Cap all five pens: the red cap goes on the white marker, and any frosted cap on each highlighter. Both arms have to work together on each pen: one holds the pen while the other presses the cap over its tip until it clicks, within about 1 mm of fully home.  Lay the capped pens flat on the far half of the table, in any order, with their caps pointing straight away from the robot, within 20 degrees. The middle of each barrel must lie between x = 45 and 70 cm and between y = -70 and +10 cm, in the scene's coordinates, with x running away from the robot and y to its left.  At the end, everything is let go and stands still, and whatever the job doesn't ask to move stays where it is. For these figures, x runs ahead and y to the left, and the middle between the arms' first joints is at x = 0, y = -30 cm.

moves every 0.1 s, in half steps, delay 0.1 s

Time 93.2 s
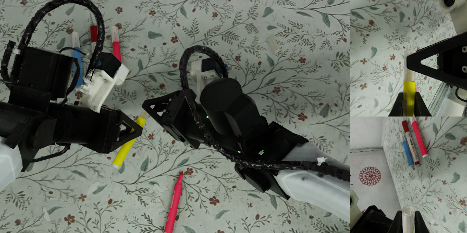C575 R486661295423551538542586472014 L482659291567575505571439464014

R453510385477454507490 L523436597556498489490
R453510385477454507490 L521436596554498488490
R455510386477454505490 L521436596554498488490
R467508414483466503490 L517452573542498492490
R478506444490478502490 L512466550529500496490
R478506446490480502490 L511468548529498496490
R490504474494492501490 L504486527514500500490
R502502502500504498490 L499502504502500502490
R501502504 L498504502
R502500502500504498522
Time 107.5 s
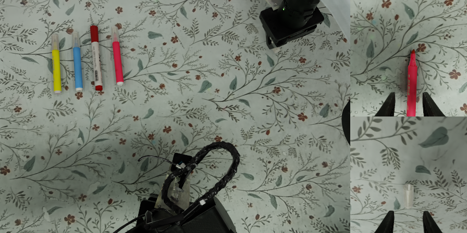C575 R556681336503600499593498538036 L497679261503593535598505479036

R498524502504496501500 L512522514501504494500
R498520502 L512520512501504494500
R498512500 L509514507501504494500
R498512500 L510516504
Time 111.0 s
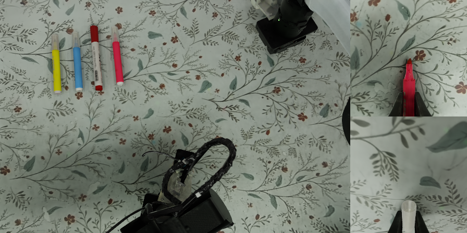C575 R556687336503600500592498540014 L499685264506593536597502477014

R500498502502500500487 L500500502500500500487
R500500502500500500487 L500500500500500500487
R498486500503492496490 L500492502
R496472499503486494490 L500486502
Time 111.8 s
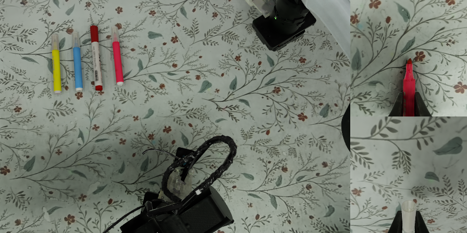C575 R552678337507599508584490553014 L498683265507593535597501477014

R476472482512450478490 L490436511498506484490
R480486483512450478490 L490440511497508483490
R478494488514452478490 L490446511497510483490
R475494492517452480490 L489454508495510483490
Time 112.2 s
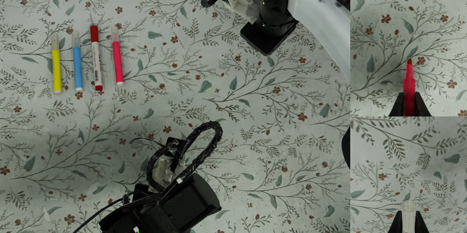C575 R547672333513598516566480572014 L496675268514593534597495476014

R470492495521450483490 L489458508495510481490
R468490499523450485490 L489460508495512481490
R465490503526450488490 L487462506497512481490
R465490505528450488490 L487468504497512481490
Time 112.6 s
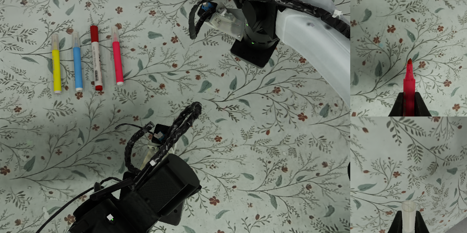C575 R541669331514595528545469584014 L493671271522593531596486474014

R463494504528450490490 L488472502495512481490
R459494506528450490490 L487474504495512481490
R456494509529450494490 L487474506495512481490
R454494507531452495490 L489472504497514481490
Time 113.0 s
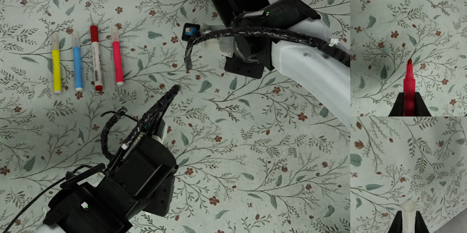C575 R535667329508591541521458588014 L490669274529592527594479472014

R454494507531452497490 L489472504497514479490
R452492509533450499490 L491472505497514479490
R448490510532450503490 L491472505497514479490
R446490508532450505490 L491472505497514479490
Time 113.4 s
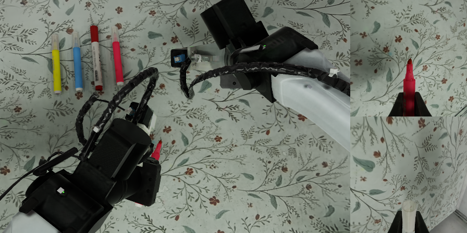C575 R529666327498585552499448585014 L487667277536590524591472470014

R443488505531450507490 L493470507497514479490
R439488503531448509490 L493470507497514479490
R437486500530448513490 L496466510497514477490
R435486500532446515490 L500466512497514477490
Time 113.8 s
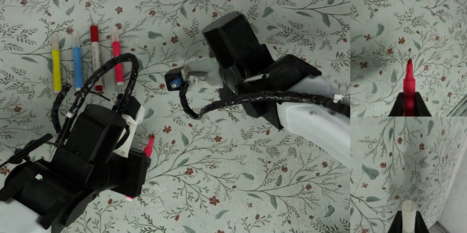C575 R522665325483579559480438576014 L484666279543588520588464469014

R434484498532446517490 L502466514497514477490
R432482496531446519490 L502472514495514479490
R430478493529446521490 L500478512493514479490
R431476491529446523490 L500480512493514479490
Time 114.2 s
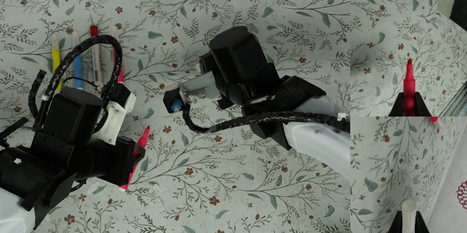C575 R515664323464571560466430563014 L482663283550585517584457467014

R429476485529444525490 L502478512493514479490
R432476481529444525490 L504476513493514479490
R435476478526444526490 L508476515493514479490
R435474474526446528490 L508476515493514479490
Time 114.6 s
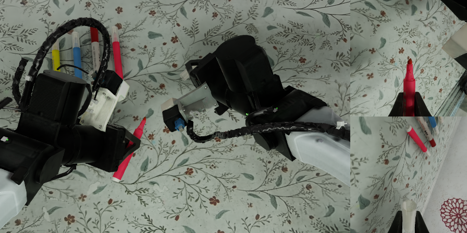C575 R506663320444562554459422547014 L480662287557581512580450466014

R442476471524448528490 L510480512493514479490
R448480468520454525490 L513482508495512481490
R461486478515466521490 L514484500496510485490
R469490479512478516490 L514484498498510488490
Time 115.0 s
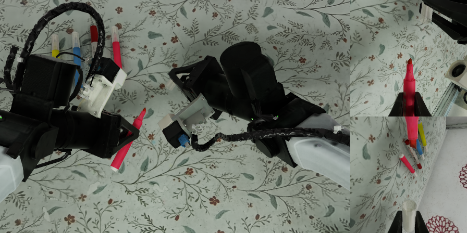C575 R498660315427552545458415532014 L480662290561579508576445465014

R476496482508488511490 L512482498498508488490
R481504481505492509490 L512484500498506490490
R481502481505494507490 L510486500498506490490
R485498490505496507490 L510488498498506490490
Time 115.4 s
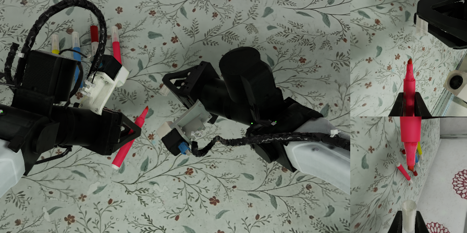C575 R496660312424550542458414529014 L481661291563578507574443464014

R489496490505498507490 L509488497499504492490
R489494490505500507490 L509486495499504492490
R488494488505500507490 L507486495499504492490
R491496495503502509490 L509486495499504492490
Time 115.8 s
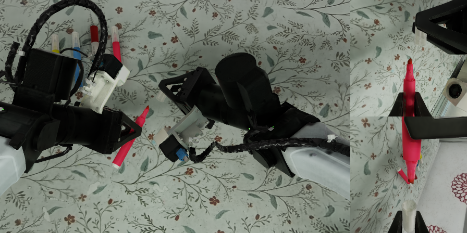C575 R494660310424550541458414527014 L482661291564577506573442464014

R496496501503502509490 L507488497499504492490
R499498506503504507490 L504490499
R499498506503504507490 L502494498
R499498506503504507490
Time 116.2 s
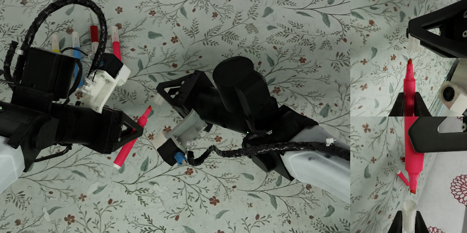C575 R494660309424550541458414528014 L482660291566575505571440463014

R497496506503502507490
R497496506503502507490
R497496506503502505490
hold
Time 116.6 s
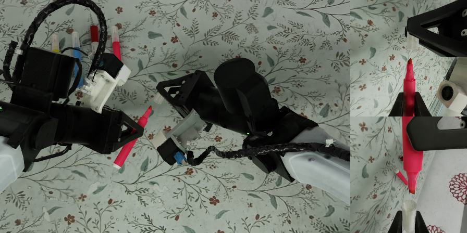C575 R494659310423547542461412527014 L482660291567575505571439463014

hold
R500506500
R500508500
R500508498
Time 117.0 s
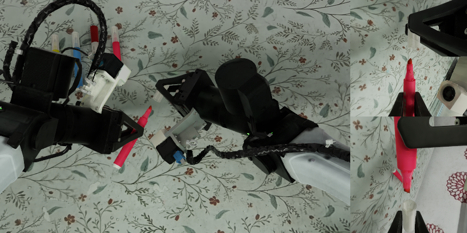C575 R494659310422546543462411526014 L482660291567575505571439463014

R500508498
R500508498
R500508498
R500508498
R500508498
R500508498
R500506498
R500504498
hold
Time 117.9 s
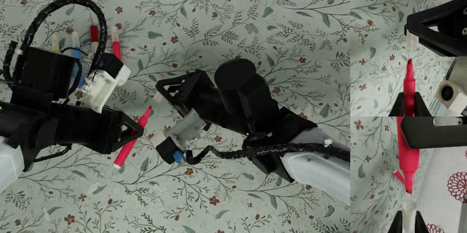C575 R493659310423547543461412526014 L482660291567575505571439463014

hold
R495504493498496500490
R488502486
R485504479496494501490
R484504475493494503490
R486504474493498503490
R485506469493500503490
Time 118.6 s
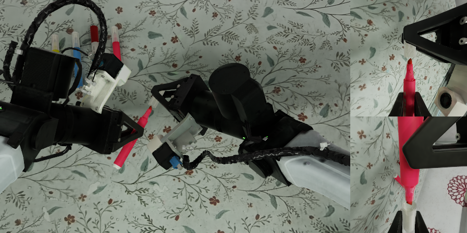C575 R491660307421547540461412527014 L482660290566575504571439463014

R473504449491492505490 L503490517510498500490
R469500439489486504490 L509480532519498497490
R474498445489486504490 L511478534521500495490
R473496437489480504490 L515466549530502492490
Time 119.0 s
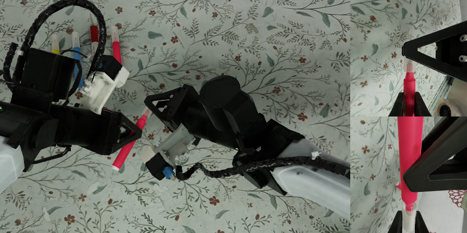C575 R487661302421547539461412528014 L481661290565576504573440467014

R474498433489476504490 L517458559538504490490
R471498425489472504490 L520452566542504488490
R470498420489470504490 L522448570544504489490
R467498414487468504490 L523444576547504487490
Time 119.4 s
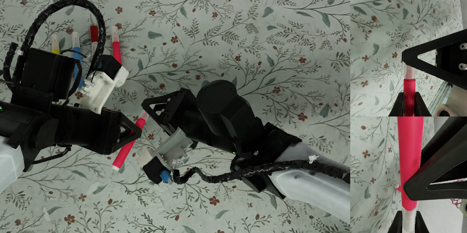C575 R487661302421547540462412528014 L481661290565576504573440466014

R464498407487464504490 L524440581549502485490
R464500405485462504490 L526436583551502486490
R463500401485460504490 L527434589553502484490
R460500395483458503490 L526430593557502485490
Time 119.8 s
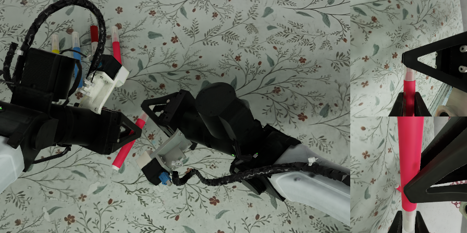C575 R487661301421547540462412527014 L481661290565576504573440466014

R458500390483456503490 L528426595559502485490
R459502388483456503490 L527426597559502483490
R459500388483454505490 L527424597559502483490
R457502388483454505490 L527426597559500483490
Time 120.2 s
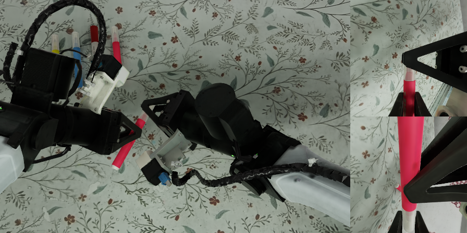C575 R487661301422547541461412527014 L481661290565576504572441465014

R457502388483454505490 L527426597557500483490
R457502388483454505490 L527426597557500483490
R457502388481454505490 L527426597557500483490
R457502388481454505490 L527426597557500483490
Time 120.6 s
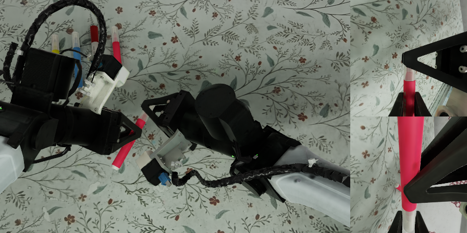C575 R487661301422547541462412527014 L482661290565576504572441465014

R457502388481454505490 L527426597557500483490
R457502388481454503490 L527426597557500483490
R470498416488466502490 L523442574545500487490
R484496445492480501490 L518456553532500491490
R484496449494480501490 L517460549530500490490
R496494475498492500490 L512476528517500493490
R508490503502504498490 L505492505505502497490
R509490505505506497490 L506492503503502496490
R510490504504504499523 L506492503
R510488504502504498523 L506492503
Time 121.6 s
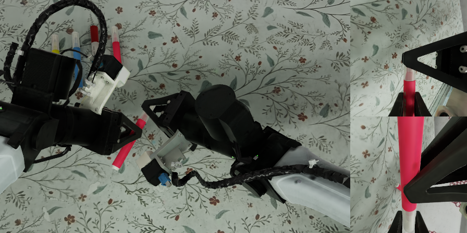C575 R488661301422547542461412527017 L482661290565576504572441464014

R517482495502502498518 L506492503
R524470490 L506492503
R528462488 L492494515506496501490
R530458492506502503500 L478498525507492505490
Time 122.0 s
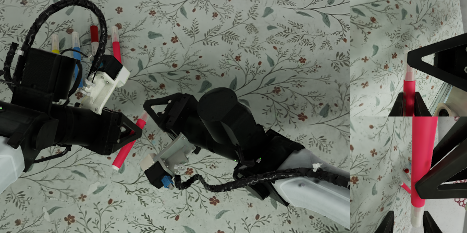C575 R490661299424549542460413529036 L482661290565576505572441464014

R531460497506502503500 L453502541510484512490
R538466500506504503500 L433506556513478520490
R542468502506504503500 L423510565514476524490
R542468506506504503500 L421510569514474528490
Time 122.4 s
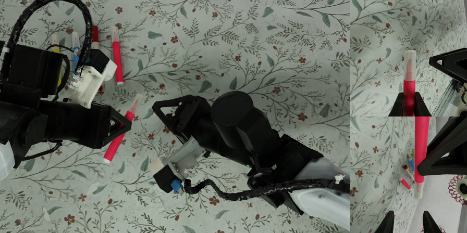C575 R495658299425549544461413529036 L474661296560579513578446469014

R541468512504504503500 L419514568513474530490
R538470514504506503500 L419522566511474532490
R538476516504506503500 L415530566509474534490
R536480516504506501500 L415530568507474533490
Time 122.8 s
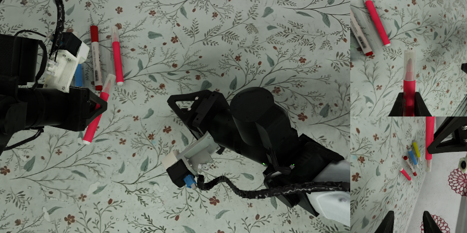C575 R502656301427548548463413531036 L462662304548585524587457476014

R535480520504506501500 L412528569507472533490
R533478523504506503500 L412528569507472533490
R533478523506506503500 L411530567507472533490
R533480525506508503500 L411532567505472533490
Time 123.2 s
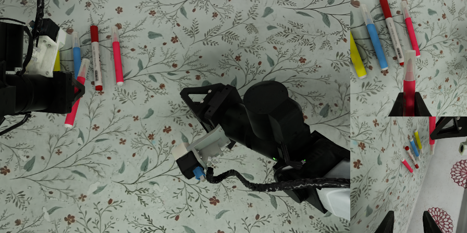C575 R507656305430549552464413534036 L451665313533589531594470486014

R531480525506508503500 L411536567505470533490
R528478527506508503500 L411536567503470533490
R530478529506508503500 L409538565503470533490
R521478521506504503500 L430528548502476527490
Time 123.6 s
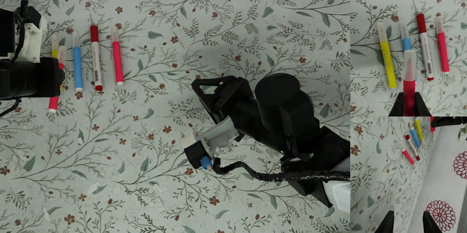C575 R512656309433549556466413536036 L439670322517592534598483496014

R515480521506504503500 L435534542502476525490
R511480518506502503500 L439536539503478523490
R511480518506502503500 L441540543503478523490
R511480520506502503500 L441540539501480520490
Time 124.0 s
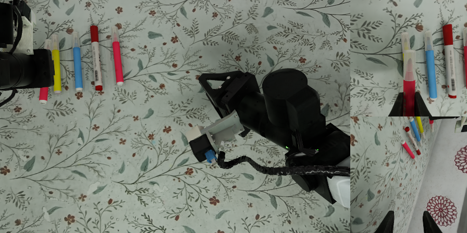C575 R515656311435549558467413537036 L432675327507594535600492503014

R507480517506502503500 L448532534501482518490
R504480515506500503500 L459526528503484517490
R502480514506500503500 L468524521504486513490
R502480514506500503500 L473524518502488510490
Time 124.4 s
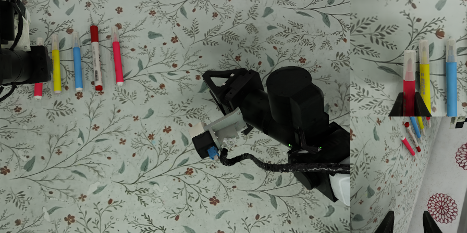C575 R516656311436549559467413537036 L428679330500594535600497508014

R502480516506500503500 L476526514502490510490
R502482516506500503500 L476528512500490510490
R502480516506500503500 L476528512501490508490
R502478516508500503500 L476528510501490508490
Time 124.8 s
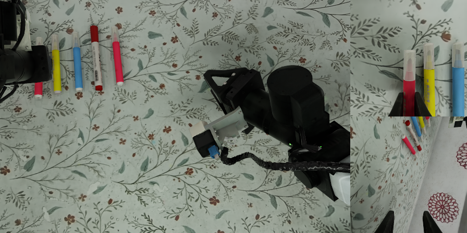C575 R516657312436550559467413538036 L427682331499594535600498509014

R500476516508500503500 L476524508501490508490
R500476514508500503500 L479518507501490508490
R500476514508500503500 L481514505501490508490
R500476514508500503500 L481514505501490508490
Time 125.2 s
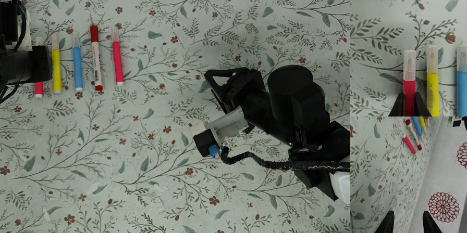C575 R517657312437550559467413538036 L426683331498593536600499509014

R498476514508500503500 L481516503499492506490
R494476511508498503500 L483516503499492506490
R493480509506498503500 L486514502499494506490
R495486505 L488508500499494504490
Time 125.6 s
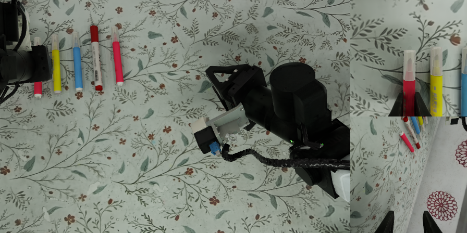C575 R517655314436548560468412536036 L425684332495593535599501512014

R498494502 L494500501
hold
hold
hold
